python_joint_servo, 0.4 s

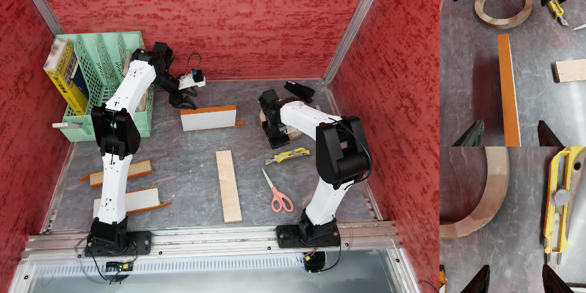R joints 17 102 69 -49 12 91, 345 -242 73, 20 -17 -96, -95 -28 -15, 51. L joints -16 137 139 -77 40 70, 461 61 179, 2 -66 -75, -100 2 -4, 54. Camera -164 -1 848, 53 -3 -85, -4 -100 1
right.servo_j([0.295, 1.777, 1.210, -0.853, 0.207, 1.585])
right.gripper.move(0.051)
left.servo_j([-0.275, 2.394, 2.429, -1.339, 0.691, 1.223])
left.gripper.move(0.054)

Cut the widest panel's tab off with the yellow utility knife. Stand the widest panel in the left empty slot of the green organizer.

right.servo_j([0.271, 1.771, 1.170, -0.915, 0.319, 1.635])
right.gripper.move(0.050)
left.servo_j([-0.246, 2.409, 2.385, -1.358, 0.628, 1.263])
